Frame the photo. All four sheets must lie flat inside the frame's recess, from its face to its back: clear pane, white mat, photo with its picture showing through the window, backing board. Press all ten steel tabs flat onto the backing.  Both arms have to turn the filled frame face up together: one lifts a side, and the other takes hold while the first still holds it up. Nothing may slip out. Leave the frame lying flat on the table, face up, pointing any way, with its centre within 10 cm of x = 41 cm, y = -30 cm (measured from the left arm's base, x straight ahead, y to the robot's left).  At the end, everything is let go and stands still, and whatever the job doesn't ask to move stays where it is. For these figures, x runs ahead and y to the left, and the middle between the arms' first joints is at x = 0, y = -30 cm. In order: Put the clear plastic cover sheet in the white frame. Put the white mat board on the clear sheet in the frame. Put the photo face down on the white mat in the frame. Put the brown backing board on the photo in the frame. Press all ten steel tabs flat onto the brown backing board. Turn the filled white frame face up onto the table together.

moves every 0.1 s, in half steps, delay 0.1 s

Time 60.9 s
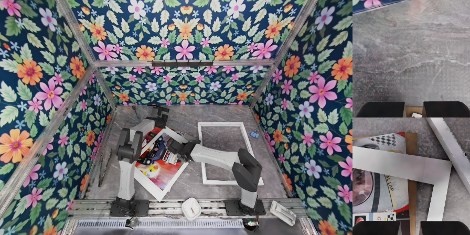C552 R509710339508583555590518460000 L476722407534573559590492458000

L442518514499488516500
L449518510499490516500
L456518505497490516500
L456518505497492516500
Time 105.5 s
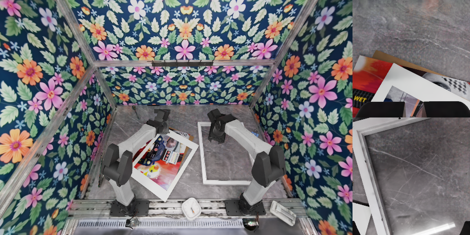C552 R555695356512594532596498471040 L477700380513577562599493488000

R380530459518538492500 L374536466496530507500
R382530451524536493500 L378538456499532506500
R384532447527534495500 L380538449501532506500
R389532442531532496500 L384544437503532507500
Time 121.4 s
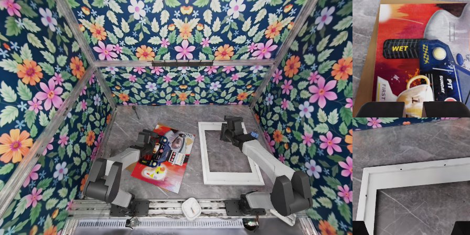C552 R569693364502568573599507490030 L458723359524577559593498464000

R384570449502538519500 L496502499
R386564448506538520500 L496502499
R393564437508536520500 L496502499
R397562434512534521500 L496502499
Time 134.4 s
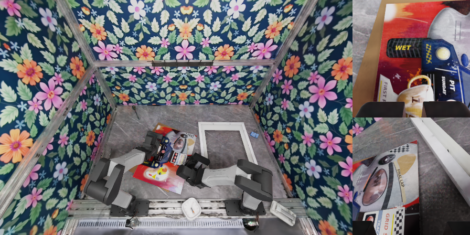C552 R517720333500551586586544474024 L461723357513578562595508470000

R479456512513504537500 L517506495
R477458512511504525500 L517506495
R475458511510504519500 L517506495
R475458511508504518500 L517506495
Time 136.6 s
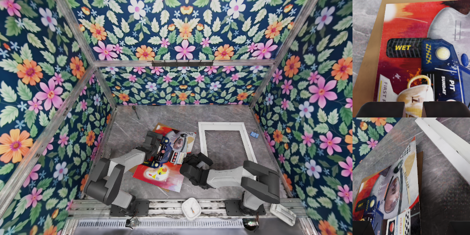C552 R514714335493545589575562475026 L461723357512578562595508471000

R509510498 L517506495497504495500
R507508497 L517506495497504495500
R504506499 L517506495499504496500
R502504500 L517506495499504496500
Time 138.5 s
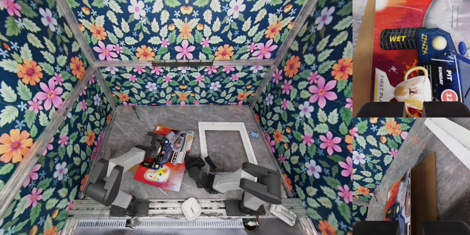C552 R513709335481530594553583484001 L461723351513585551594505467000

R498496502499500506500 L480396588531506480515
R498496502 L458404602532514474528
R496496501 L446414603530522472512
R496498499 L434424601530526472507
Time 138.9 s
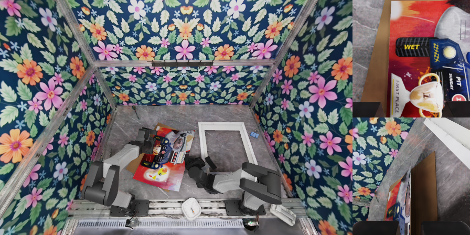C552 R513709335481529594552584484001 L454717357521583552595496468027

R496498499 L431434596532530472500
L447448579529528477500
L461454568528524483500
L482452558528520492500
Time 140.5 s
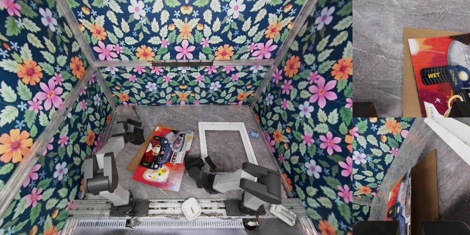C552 R512709335480530593551585484001 L442711371544569558587484453029

hold
hold
hold
hold
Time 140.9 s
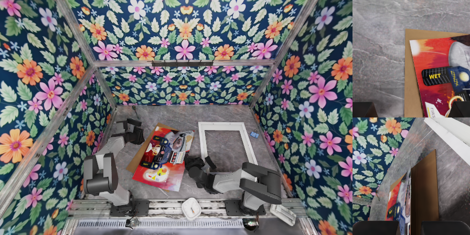C552 R512709335480530593551585484001 L442710371543569558587485454029

R510480500499498496500
R523464499498496489500
R541426500496490479500
R551404500496484471500
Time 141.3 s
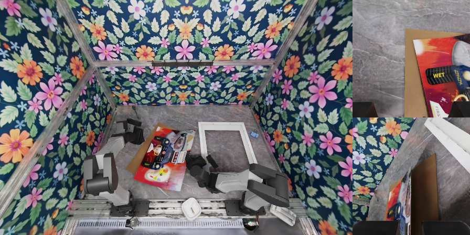C552 R516706335481533593555582483001 L441710371543569558587485454029

R551378502496480469500
R536358505500476471500
R523350509500474469500
R516354511499472463500
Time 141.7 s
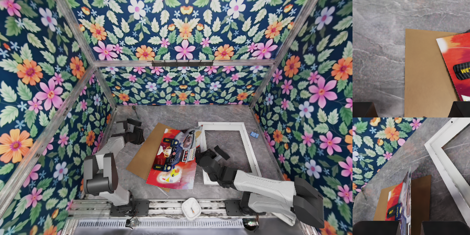C552 R528690335483542589571568482001 L441710371543569558587485454029

R498356520499474457500
R482354527499478455500
R470356535502480453500
R474366537500482449500
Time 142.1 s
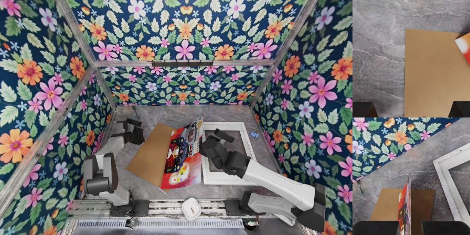C552 R530666338484550585587549488001 L441710371543569558587485454029

R508384540501486447500
R537398547503488446500
R580426547504492444500
R600446547504492444500
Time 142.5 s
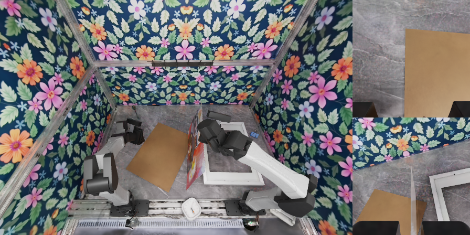C552 R532648343493555583597524493001 L441710371543569558587485454029

R617462545500492439500
R620468543499492436500
R604480532499490434500
R589492523498490432500
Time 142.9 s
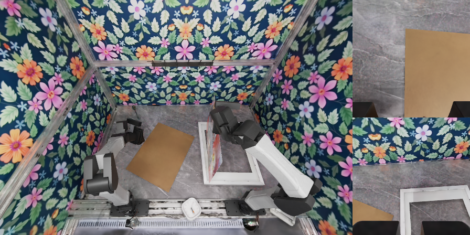C552 R551642350508555583600497493001 L441710371543569558587485454029

R581502515496492430500
R583510511497496428500
R582514507497498426500
R581512505499498426500
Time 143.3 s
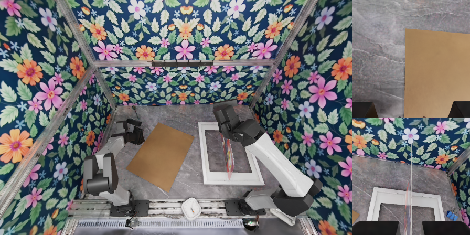C552 R561643353520553583594467498001 L441710371543569558587485454029

R563510501499500426500
R546512497495502423500
R527514497495504423500
R513516499495502423500
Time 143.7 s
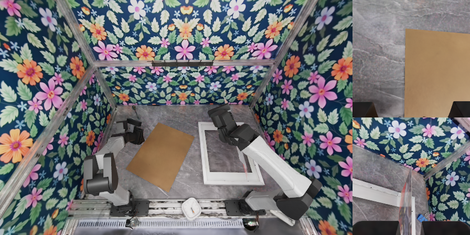C552 R568647354534544583579439499001 L441710371543569558587485454029

R506516499495504436500
R506514499493504445500
R506504499496504462500
R504498499497504475500
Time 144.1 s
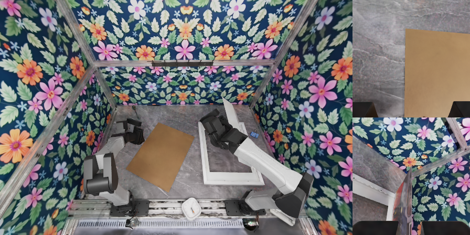C552 R568650354544535582561421501001 L441710371543569558587485454029

R500498500497502483500
R496502501499502485500
R496502501499502487500
R494504501499502487500
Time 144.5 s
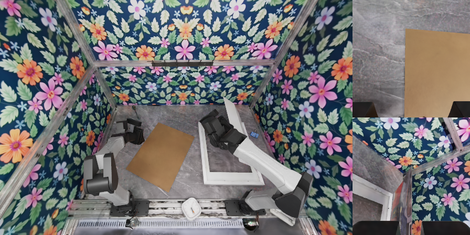C552 R569649354547533582558418500001 L441710371543569558587485454029

R496504501498500489500
R498502500499500494500
hold
hold
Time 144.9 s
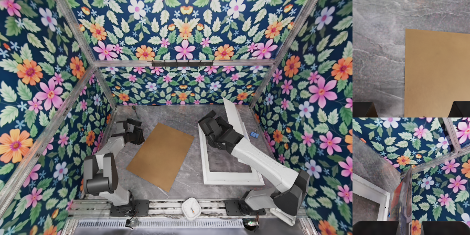C552 R568650354548532582554416501001 L441710371543569558587485454029

hold
hold
hold
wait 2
R498522500
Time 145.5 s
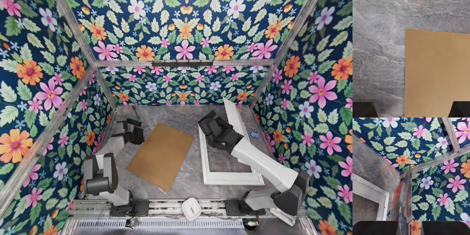C552 R568650354549531582553415500001 L441710371543569558587485454029

R498546500
R492572498
R486584497
R474588499
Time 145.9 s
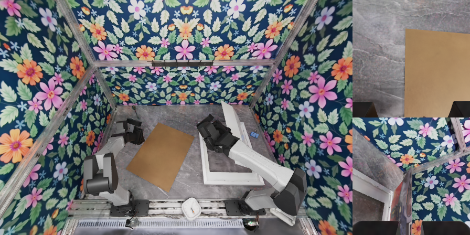C552 R567659354548531582553415501001 L441710371543569558587485454029

R464592499500500500500
R453590498
R449586498502502500500
R451586500504504503500
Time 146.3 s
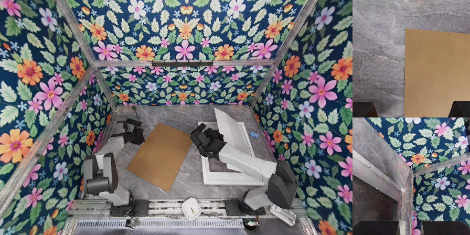C552 R560674354547532582550414505001 L441710371543569558587485454029

R455588501505506503500
R460592504507506506500
R464594505507506506500
R474582507505504505500
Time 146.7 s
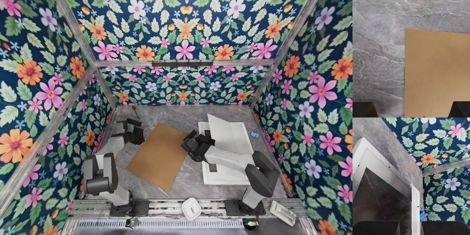C552 R552690354548531582548413505001 L441710371543569558587485454029

R480568508505504505500
R489554504505504505500
R494548499507504504500
R499544496507502504500
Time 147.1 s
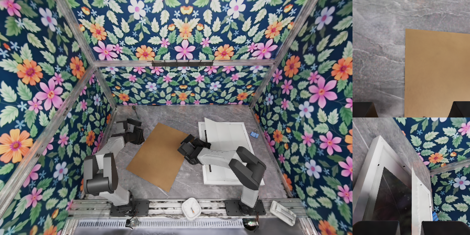C552 R548701355549530582549413503001 L441710371543569558587485454029

R501542496505502503500
R505524497499504514514
R507510497497506526512
R506504499496506540525
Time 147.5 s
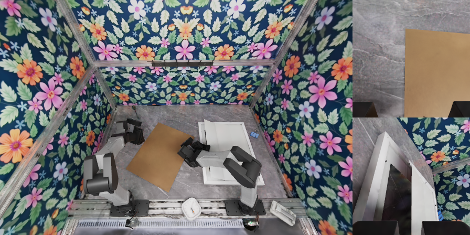C552 R549707354549529582550414501009 L441710371543569558587485454029

R504500501500504551511
R507494504500504557522
R507496506500502557513
R505502505500500559519
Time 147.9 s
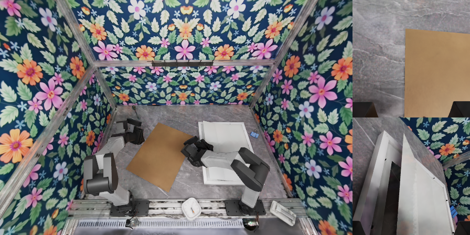C552 R551707354543538582566425500040 L441710371543569558587485454029

R501506504500500561510
R496510501498498561510
R489512502498498561500
R483514503498498561500
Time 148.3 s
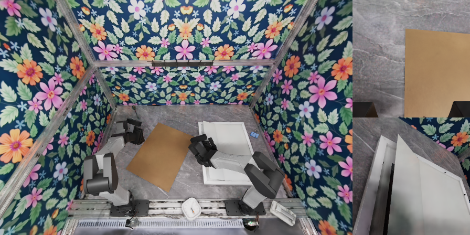C552 R553708354532547582583445499057 L441710371543569558587485454029

R481516502498498559500
R479512502498498551500
R480506500498498540500
R473502503499498533500
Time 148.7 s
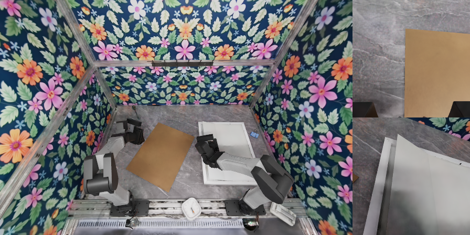C552 R553711354521554582594465499058 L441710371543569558587485454029

R471498504501500527500
R471488504500500520500
R471478504501500516500
R468444506501500513500
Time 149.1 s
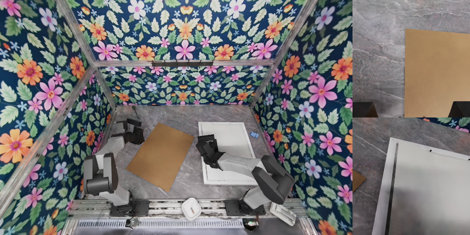C552 R551712353516556581596473499058 L441710371543569558587485454029

R463410509501500513500
R458380518509502516500
R454364523514504521500
R463394521514504519500
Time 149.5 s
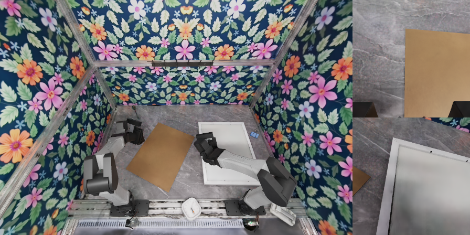C552 R549704352517559579595470502058 L441710371543569558587485454029

R476430517513504517500
R487458512507504514500
R490468508506502511500
R490466510506502511500
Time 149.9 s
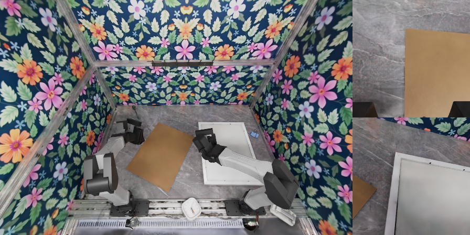C552 R546698353516558580596473501058 L441710371543569558587485454029

R488466510506502511500
R490466510506502511500
R490474508506502509500
R495488503
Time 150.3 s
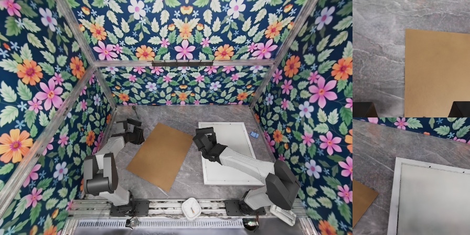C552 R545694354514556582597477499058 L441710371543569558587485454029

hold
hold
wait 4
R482498496498502510486
R462494494498504520486
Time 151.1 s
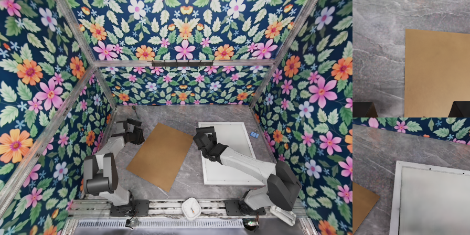C552 R545693354514556582598478498053 L441710371543569558587485454029

R423514486493512533481
R391540475485516542489
R375570464477524544480
R374582457474530548492
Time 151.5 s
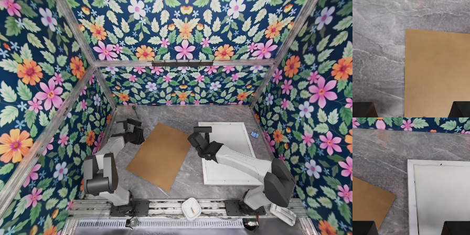C552 R534694352510561579599491494022 L441710371543569558587485454029

R375578454476536548479
R376574450478542548491
R381578443478546545500
R388586440477550540500
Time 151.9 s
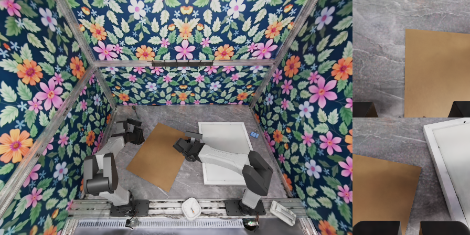C552 R516704345509572569597509478000 L441710371543569558587485454029

R422580453482540527500 L496526501
R453570470487530516500 L494552501
R482554486492518509500 L493568494496498499500
R491546494495510503500 L493582484488498498500
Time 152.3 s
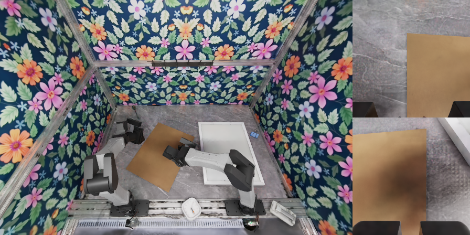C552 R505714338511579561590518461000 L441711373543566561587488453029

R495544495 L493572482488498498500
R500550492 L494558489490498498500
R502554490 L496548491492498498500
R506560489495500495500 L495546493492498498500
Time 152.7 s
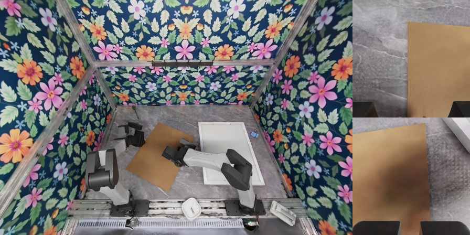C552 R503716339510579561588521458000 L441719372543567560587486454029

R513556486495500493500 L496540489492498498500
R518554481494500491500 L496534489492498498500
R520550482494500489500 L496528489492498498500
R518546483494498489500 L496526491494498499500
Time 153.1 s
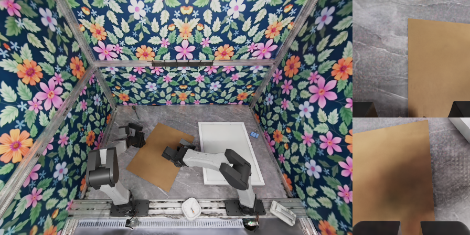C552 R502718339509578561587523457000 L441721372543568560587486454029

R518546483494498489500 L496526491494498499500
R518544483494498491500 L496522491494498499500
R517538485494498491500 L497512495
R510524490497498493500 L498506498
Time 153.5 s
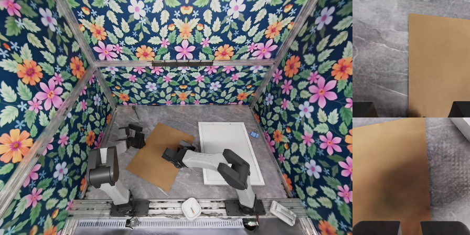C552 R503721338511579561588521457000 L441723371543568559588485454029

R510524490495498495500 L498506498
R510522490495498495500 L498506498
R510522490493500494500 L498506498
R510522490493500496500 L498506498
